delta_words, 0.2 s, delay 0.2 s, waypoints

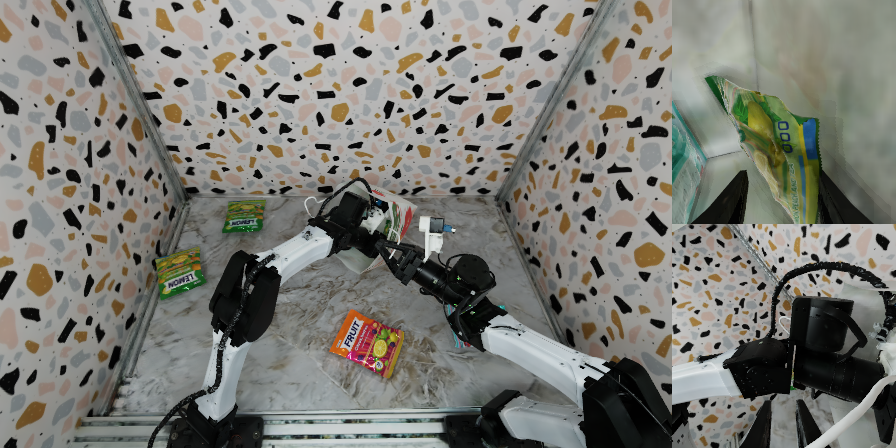R 110 583 433, -81 -11 57, 38 65 66, 19. L 139 744 564, 68 65 35, 61 -24 -75, 47. Camera 895, 1 76 64, 100 -2 0

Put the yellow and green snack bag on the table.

R down 4 tipnear 2 tipleft 1 close 2 L left 22 down 4 away 18 tipaway 15 ccw 5 tipleft 8 close 9
